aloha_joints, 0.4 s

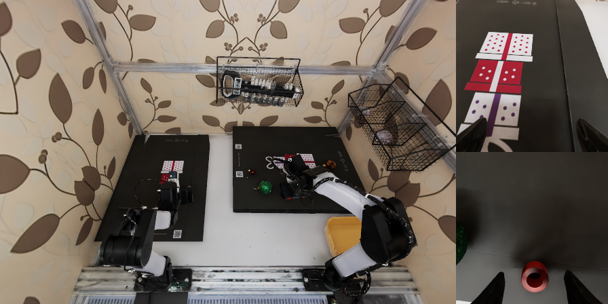R joints 21 92 60 -43 5 13, 316 -194 80, 29 3 -96, 14 -99 1, 61. L joints -3 88 20 31 -4 -4, 355 295 45, 82 2 -58, 4 -100 2, 93. Camera -123 79 885, 64 -1 -77, -1 -100 1
[-0.057, 1.527, 0.353, 0.547, -0.066, -0.072, 1.00, 0.375, 1.598, 1.055, -0.754, 0.081, 0.224, 0.66]

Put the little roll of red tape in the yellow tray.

[-0.057, 1.527, 0.353, 0.547, -0.066, -0.072, 1.00, 0.372, 1.613, 1.024, -0.714, 0.086, 0.218, 0.52]
